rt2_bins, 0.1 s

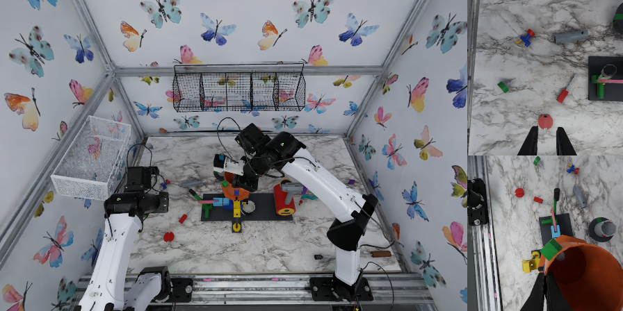R 261 55 272, 6 50 -86, 99 -16 -3, 5. L 241 317 192, 48 1 -88, 2 -100 0, 20. Camera -114 60 881, 63 0 -77, -1 -100 0

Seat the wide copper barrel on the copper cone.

0 128 128 128 128 128 128 255 128 128 128 128 128 128 199
